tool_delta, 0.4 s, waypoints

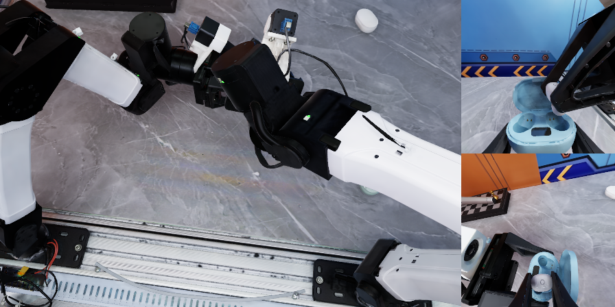R 45 503 376, -4 54 84, 97 21 -8, 19. L 37 552 395, 96 -3 -27, -27 -5 -96, 58. Camera 701, 0 91 42, 100 0 0

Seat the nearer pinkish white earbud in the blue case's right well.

R489500508500500499495 L500500500500500500488
